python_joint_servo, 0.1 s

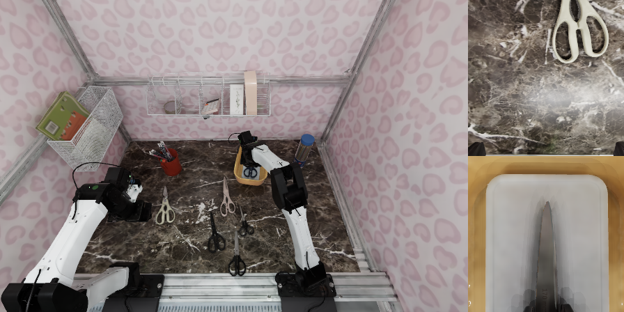R joints 21 138 115 -43 14 29, 538 -144 48, 44 -9 -89, -18 -98 1, 14. L joints 1 64 59 -75 0 0, 198 304 167, 16 0 -99, 1 -100 0, 85. Camera -113 -59 885, 64 1 -77, 0 -100 -1
right.servo_j([0.368, 2.408, 2.003, -0.754, 0.238, 0.499])
right.gripper.move(0.014)
left.servo_j([0.011, 1.116, 1.026, -1.301, -0.002, -0.005])
left.gripper.move(0.085)

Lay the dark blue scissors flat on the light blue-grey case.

right.servo_j([0.367, 2.404, 1.991, -0.733, 0.238, 0.500])
right.gripper.move(0.054)
left.gripper.move(0.086)
